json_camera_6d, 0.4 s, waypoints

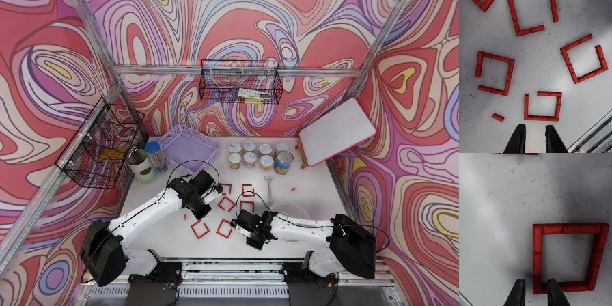R 106 368 823, -7 53 85, 40 -76 51, 18. L -110 241 794, 15 52 84, 63 61 -48, 19. Camera 896, 1 -63 -78
{"right": {"position": [0.106, 0.368, 0.823], "rotation": [-0.913, -0.376, 0.158, 0.402, -0.761, 0.509], "gripper": 0.018}, "left": {"position": [-0.110, 0.241, 0.794], "rotation": [0.764, -0.600, 0.237, 0.628, 0.609, -0.485], "gripper": 0.019}}

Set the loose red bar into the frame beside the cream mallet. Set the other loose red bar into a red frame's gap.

{"right": {"position": [0.141, 0.296, 0.783], "rotation": [-0.625, -0.684, 0.376, 0.779, -0.523, 0.345], "gripper": 0.019}, "left": {"position": [-0.110, 0.241, 0.793], "rotation": [0.764, -0.600, 0.236, 0.628, 0.609, -0.485], "gripper": 0.019}}
